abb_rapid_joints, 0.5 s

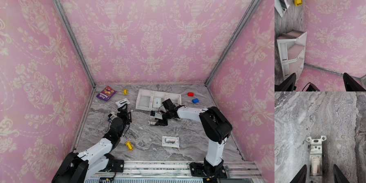R joints 33 111 65 -20 -28 -48, 304 -12 36, 3 58 -81, 100 -6 -1, 44. L joints -26 56 13 37 -14 -105, 309 196 196, 97 -22 -11, 16 20 97, 80. Camera -134 88 897, 65 5 -76, 5 -100 -3
T_ROB_R: MoveAbsJ [33.0,111.3,64.9,-20.3,-27.9,-47.8], vmax, fine, tool0;
T_ROB_R: g_MoveTo 44.0;
T_ROB_L: MoveAbsJ [-26.0,56.2,12.7,36.9,-13.5,-105.3], vmax, fine, tool0;
T_ROB_L: g_MoveTo 80.4;

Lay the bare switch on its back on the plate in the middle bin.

T_ROB_R: MoveAbsJ [33.4,112.4,64.5,-20.3,-27.6,-47.1], vmax, fine, tool0;
T_ROB_R: g_MoveTo 0.0;
T_ROB_L: g_MoveTo 79.9;
